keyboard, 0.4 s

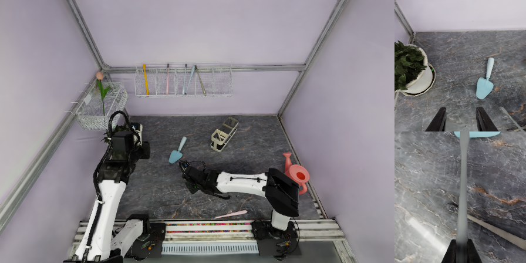R -32 818 331, -35 84 42, 77 0 64, 13. L -243 600 412, 2 60 80, 100 0 -3, 35. Camera 884, 0 78 63, 100 0 0

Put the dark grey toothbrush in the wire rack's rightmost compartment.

R> d25 r55 w58 i8 e5 j6 x5
